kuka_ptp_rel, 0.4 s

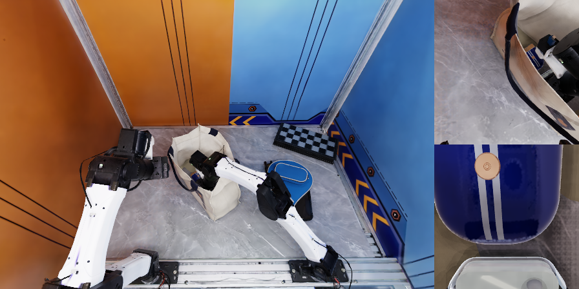R joints 51 145 130 -66 -2 18, 329 100 22, 8 12 -99, 54 -84 -6, 67. L joints -8 68 90 -78 1 -13, 253 260 307, 56 -10 -82, 2 -99 13, 70. Camera -136 55 879, 65 0 -76, -1 -100 -1

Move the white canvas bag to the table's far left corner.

R: PTP_REL {A1 -0.13, A2 0.29, A3 0.58, A4 -0.74, A5 -0.15, A6 -0.11}
R: GRIP(80.2)
L: GRIP(59.6)
